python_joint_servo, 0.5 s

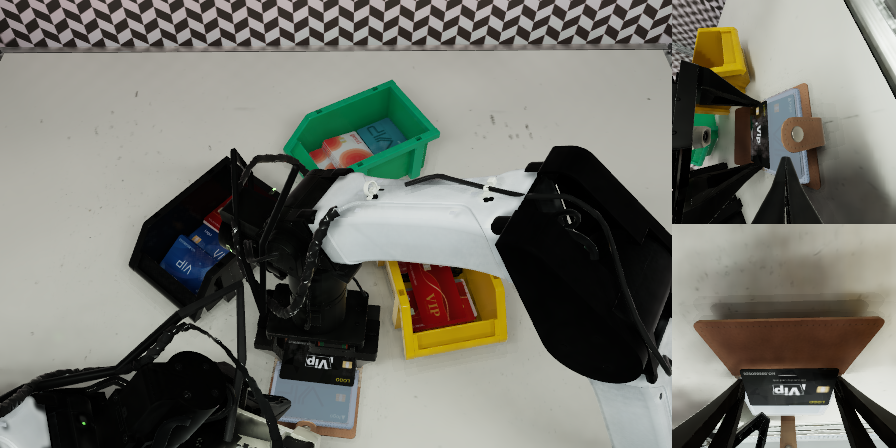R joints 57 119 85 -58 -5 64, 191 18 19, -10 1 -100, -12 -99 1, 85. L joints -68 65 7 19 -8 52, 129 62 23, 42 -65 -64, -74 16 -66, 0. Camera -122 -3 715, 58 0 -81, 0 -100 0
right.servo_j([0.987, 2.072, 1.492, -1.020, -0.086, 1.122])
right.gripper.move(0.085)
left.servo_j([-1.179, 1.134, 0.115, 0.332, -0.140, 0.916])
left.gripper.move(0.000)

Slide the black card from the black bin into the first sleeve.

right.servo_j([1.029, 2.003, 1.442, -0.964, 0.088, 1.137])
right.gripper.move(0.078)
left.servo_j([-1.184, 1.140, 0.117, 0.304, -0.145, 0.914])
